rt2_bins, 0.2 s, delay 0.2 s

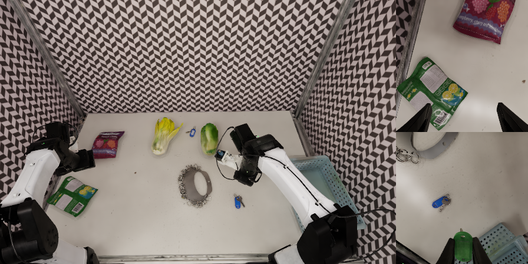R 280 -210 165, 21 -3 -98, 85 -48 20, 20. L 339 398 143, 34 11 -93, 31 -95 0, 82. Camera -109 -48 883, 64 0 -77, -1 -100 -1

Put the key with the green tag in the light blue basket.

0 134 105 130 129 126 108 228 128 128 128 128 128 128 31
